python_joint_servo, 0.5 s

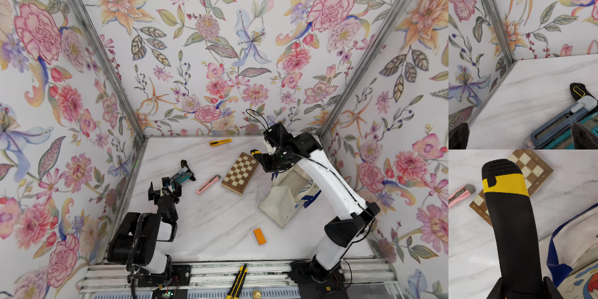R joints 30 103 118 -84 5 20, 339 -115 266, 36 11 -93, 18 -98 -5, 36. L joints -5 91 10 74 -26 12, 351 348 121, 93 35 -10, 32 -92 -24, 96. Camera -89 79 899, 63 -2 -77, -2 -100 1
right.servo_j([0.521, 1.804, 2.067, -1.460, 0.081, 0.349])
right.gripper.move(0.036)
left.servo_j([-0.090, 1.581, 0.175, 1.285, -0.461, 0.201])
left.gripper.move(0.096)

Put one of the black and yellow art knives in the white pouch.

right.servo_j([0.378, 1.706, 2.027, -1.510, 0.343, 0.890])
right.gripper.move(0.015)
